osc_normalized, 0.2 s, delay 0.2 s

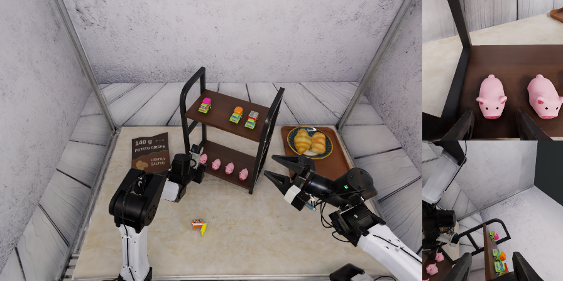R 228 -77 377, 39 91 17, 31 -30 90, 46. L 473 129 59, 79 -42 -46, -45 -89 3, 47. Camera -147 86 893, 67 0 -74, -1 -100 0

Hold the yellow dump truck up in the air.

[0.000, 0.000, 0.000, 0.000, 0.000, 0.000, -0.07, -0.114, -0.008, -0.062, 0.005, 0.237, 0.026, -0.08]
